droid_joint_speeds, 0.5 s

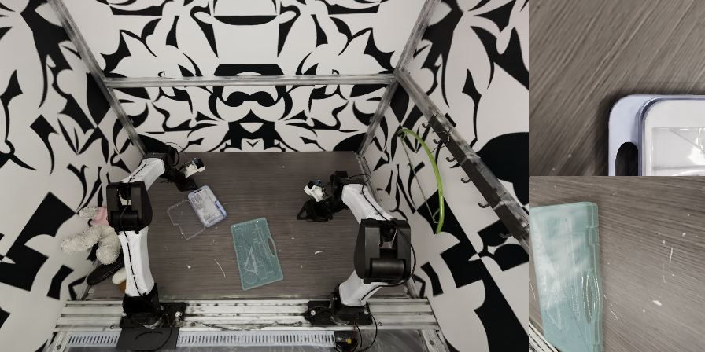R joints -2 94 67 -61 -40 -12, 294 -208 125, 4 63 -77, 19 -76 -62, 39. L joints 3 133 109 -52 24 54, 498 254 51, 21 -41 -89, -82 -57 7, 21. Camera -117 -59 889, 62 0 -78, -1 -100 0

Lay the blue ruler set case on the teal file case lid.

[0.00, 0.00, 0.01, 0.00, 0.00, 0.00, 0.55, 0.00, 0.00, 0.00, 0.00, 0.00, 0.00, 0.77]
